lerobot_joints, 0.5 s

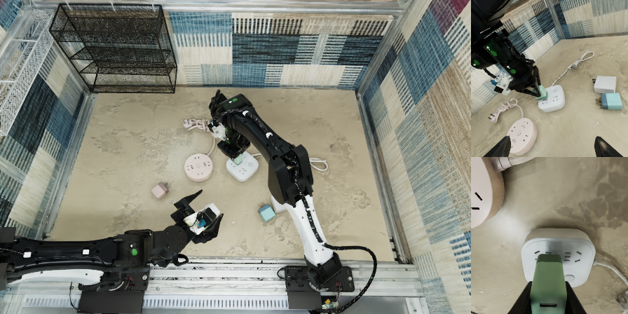R joints 34 137 130 -84 1 -12, 381 -54 84, -3 -4 -100, 71 -70 0, 26. L joints -80 59 27 8 -43 10, 164 20 193, 77 -56 -31, -64 -65 -42, 80. Camera -94 -49 938, 48 0 -88, 0 -100 1
{"right_j1.pos": 34.2, "right_j2.pos": 136.6, "right_j3.pos": 129.6, "right_j4.pos": -84.4, "right_j5.pos": 1.2, "right_j6.pos": -12.1, "right_grip.pos": 29, "left_j1.pos": -80.5, "left_j2.pos": 59.2, "left_j3.pos": 27.4, "left_j4.pos": 8.0, "left_j5.pos": -42.7, "left_j6.pos": 10.0, "left_grip.pos": 89}

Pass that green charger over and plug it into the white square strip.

{"right_j1.pos": 34.1, "right_j2.pos": 138.6, "right_j3.pos": 127.9, "right_j4.pos": -82.9, "right_j5.pos": 0.7, "right_j6.pos": -12.3, "right_grip.pos": 0, "left_j1.pos": -80.5, "left_j2.pos": 59.2, "left_j3.pos": 27.4, "left_j4.pos": 8.1, "left_j5.pos": -42.7, "left_j6.pos": 10.0, "left_grip.pos": 91}
